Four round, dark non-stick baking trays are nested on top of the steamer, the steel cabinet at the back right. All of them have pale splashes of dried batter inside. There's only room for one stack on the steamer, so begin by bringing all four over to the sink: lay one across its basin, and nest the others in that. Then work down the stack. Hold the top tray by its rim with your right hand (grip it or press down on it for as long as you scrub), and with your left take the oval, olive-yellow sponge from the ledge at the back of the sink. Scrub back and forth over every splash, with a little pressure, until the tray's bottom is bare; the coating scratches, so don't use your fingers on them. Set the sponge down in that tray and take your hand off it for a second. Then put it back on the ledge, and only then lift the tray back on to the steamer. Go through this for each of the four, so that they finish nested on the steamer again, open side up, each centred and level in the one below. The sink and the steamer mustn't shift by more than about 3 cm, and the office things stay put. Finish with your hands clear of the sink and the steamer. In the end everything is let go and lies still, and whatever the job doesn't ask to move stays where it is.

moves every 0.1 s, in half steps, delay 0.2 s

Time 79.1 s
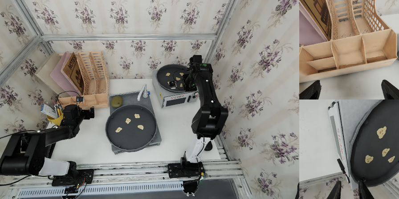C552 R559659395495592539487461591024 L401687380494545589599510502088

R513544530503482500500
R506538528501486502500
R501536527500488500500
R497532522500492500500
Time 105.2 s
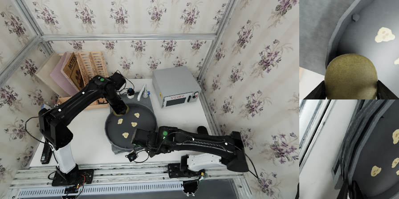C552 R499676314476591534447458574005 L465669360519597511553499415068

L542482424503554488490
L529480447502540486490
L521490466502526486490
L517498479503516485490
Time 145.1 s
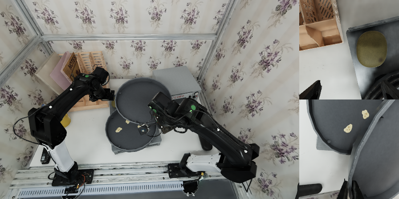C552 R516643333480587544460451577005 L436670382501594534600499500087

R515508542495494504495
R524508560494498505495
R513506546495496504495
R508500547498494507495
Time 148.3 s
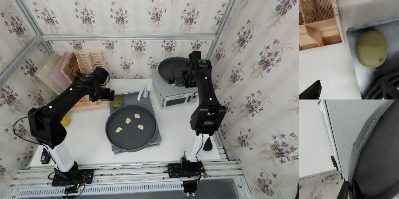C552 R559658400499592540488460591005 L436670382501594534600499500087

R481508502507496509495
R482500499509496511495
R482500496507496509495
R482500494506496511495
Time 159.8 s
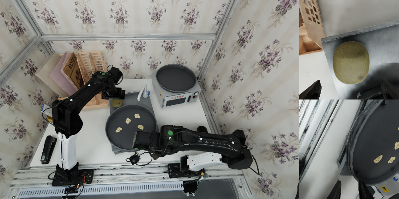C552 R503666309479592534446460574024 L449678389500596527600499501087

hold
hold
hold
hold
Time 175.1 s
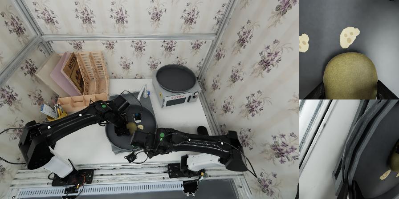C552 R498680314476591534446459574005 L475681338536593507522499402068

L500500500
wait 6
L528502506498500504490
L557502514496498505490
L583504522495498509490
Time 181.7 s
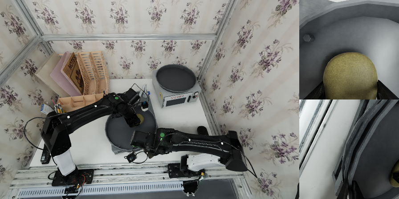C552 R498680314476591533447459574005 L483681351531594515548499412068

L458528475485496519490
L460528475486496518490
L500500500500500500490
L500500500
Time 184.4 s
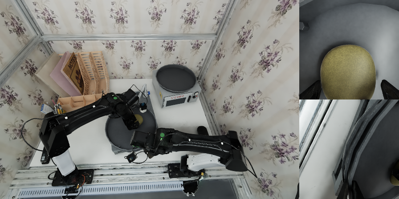C552 R498680314477591533446459574005 L481678349528595512547497412086

L478466492496500511500
L478506492494500512500
L484512499496500508500
L492506506
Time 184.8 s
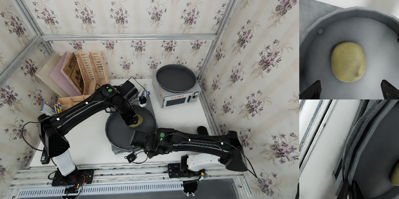C552 R498680314477591534446459574005 L480667347527596511547497412086

L496506508
L496504508
L496504508
L498500507
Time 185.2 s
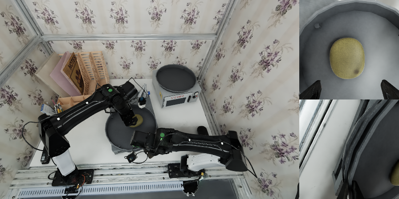C552 R498680314477591534446459574005 L479668347525596511547497412086

L501498504
hold
hold
hold
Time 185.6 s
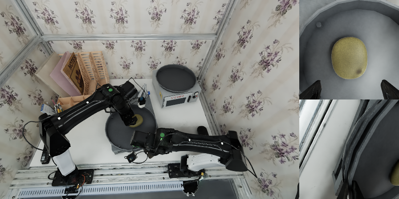C552 R498680314477591534446459574005 L479668348525596511547498412086

L503496500
L503496500
hold
hold
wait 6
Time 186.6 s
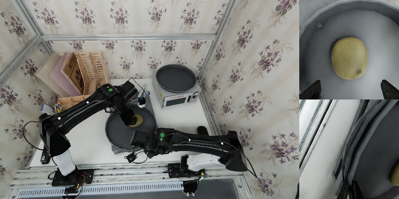C552 R498680314477591534446459574005 L479668348525596511547498412086

hold
hold
hold
hold
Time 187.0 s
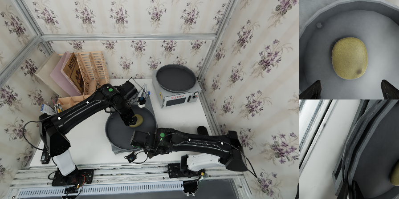C552 R498680314477591534446459574005 L479668348525596511547498412086

hold
L508514504500496500500
L513528507500494500500
L519542511500492500500
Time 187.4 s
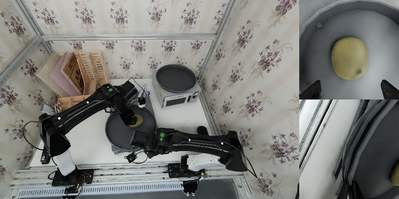C552 R498680314477591534446459574005 L479668348525596512548498412086

L516556511500490503500
L513558507498490504500
L511552507498492504500
L508542507498494501500
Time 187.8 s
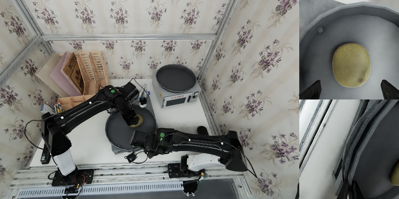C552 R498680314477591534446459574005 L481672350525596513550499413086

L505538504
L503532500
L503532500
L502534499
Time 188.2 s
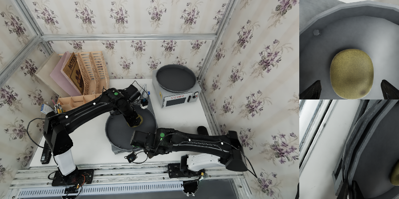C552 R498680314477591534446459574005 L483676351526595514551499414086

L500538497496498505500
L499540496496498505500
L499534496496498505500
L496528495
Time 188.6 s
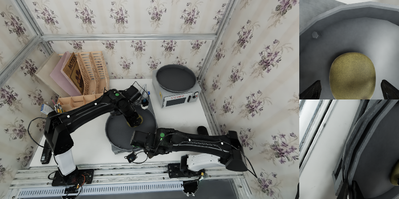C552 R498680314477591534446459574005 L484678352526595514551499414086

L496522495
L496520495
L494520495496498505500
L494520495496498505500
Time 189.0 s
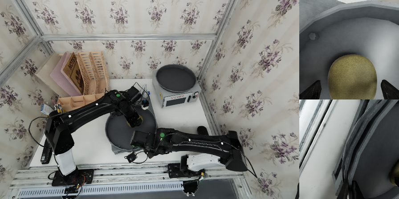C552 R498680314477591534446459574005 L484679352526595514551499414086

L495520494
L496514495
L499506498
hold
hold
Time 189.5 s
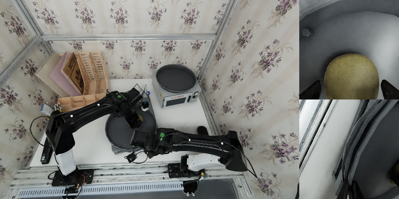C552 R498680314477591534446459574005 L483681351524596513552499415086

hold
L500498500500500500460
L500498500500500500460
L500498500500500500460
L500498500500500500460
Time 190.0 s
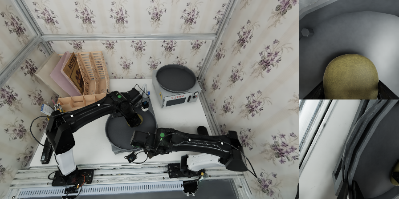C552 R498680314477591534446459574005 L483681351524596513552499415068

L500498500500500500460
L500498500500500500460
L500474500
L500450500
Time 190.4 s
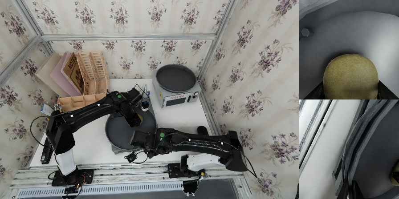C552 R498680314477591534446459574005 L483681351524596513552499415068

L490428513502490499490
L477420526502482499490
L457446539498468501490
L439474552495456504490
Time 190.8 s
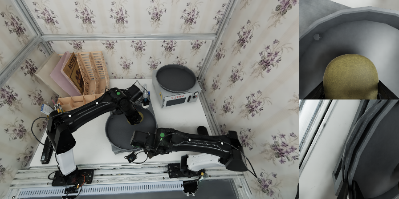C552 R498680314477591534446459574005 L485672353526595516553499415068

L427498562494448505490
L429504565495446504490
L436498568498446501490
L440492569502446499490
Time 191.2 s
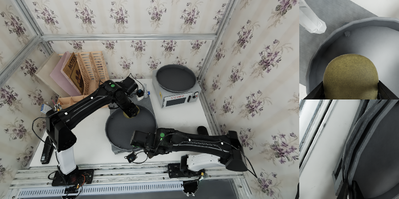C552 R498680314476591534446459574005 L476670362521596519571499430068

L440490569504446499490
L437492569503446500490
L436492570503444500490
L436492570503444500490
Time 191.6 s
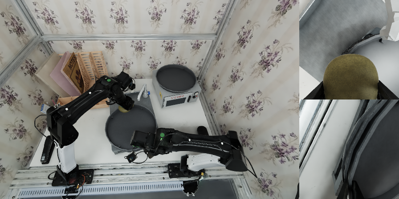C552 R498680314476591534446459574005 L467670372515596525587499451068

L434494569503444500490
L433494567501444502490
L437502562501444502490
L441512554501444502490
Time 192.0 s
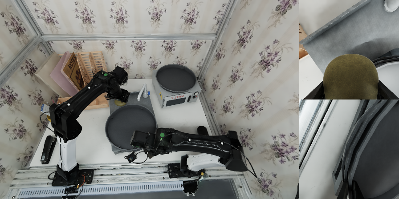C552 R498680314476591534446459574005 L459670384508595529597499476068

L450542534497460502490
L464558523496474501490
L474566518496486501490
L481554518498492501490
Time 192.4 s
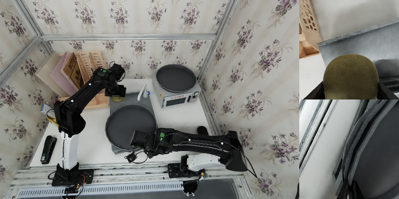C552 R498680314476591534446459574005 L452676390501596528600500497068

L489542519
L492536516
L493534513
L491528512
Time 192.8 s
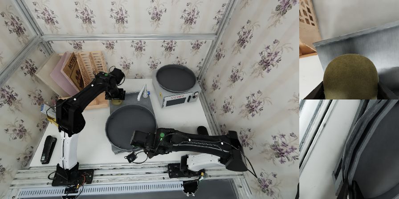C552 R498680314476591534446459574005 L451683391500596526600500499068

L493518513503496498490
L491510512
L492508509
L491516507
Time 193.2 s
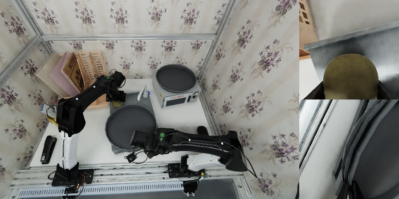C552 R498680314476591534446459574005 L452687392500596527600500499068

L490520503
L491518505
L491512505
L491504507
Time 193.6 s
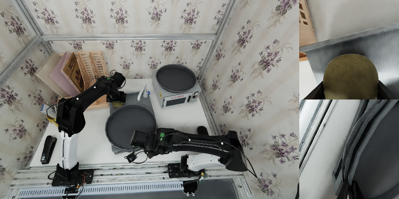C552 R498680314476591534446459574005 L451690392500596527600500500068

L491500507
L491500505
L491500505
L490500503
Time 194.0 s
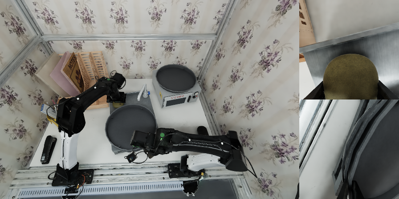C552 R498680314476591534446459574005 L451690392501596527600500500068

L491500502
L494502502
L497500500
hold
hold
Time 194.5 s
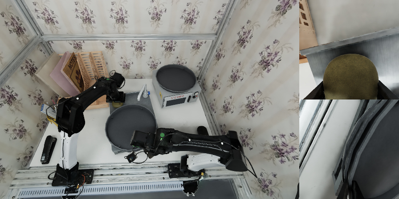C552 R498680314476591534446459574005 L450690393500596528600499501068

hold
L500500497498500501520
L500500497498500501520
L500500497498500501518
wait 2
